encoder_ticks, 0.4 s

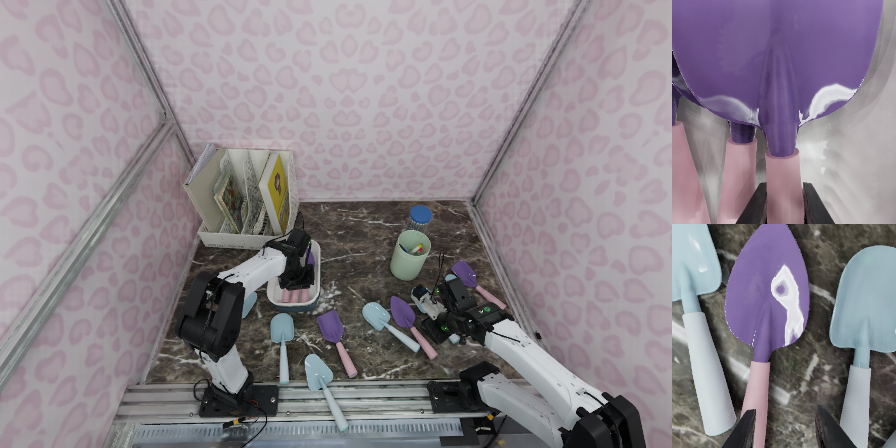R joints 20 52 30 -48 -5 -13, 175 -226 65, 28 20 -94, 56 -83 -1, 35. L joints -24 99 66 -44 7 -26, 315 148 56, 13 -19 -97, 3 -98 20, 22. Camera -119 60 894, 64 -2 -77, -2 -100 1
2273,2644,2394,1499,1991,1904,35,1778,3174,2796,1542,2123,1754,22

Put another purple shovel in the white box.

2425,2705,2354,1609,2076,2129,35,1777,3164,2810,1517,2116,1749,35
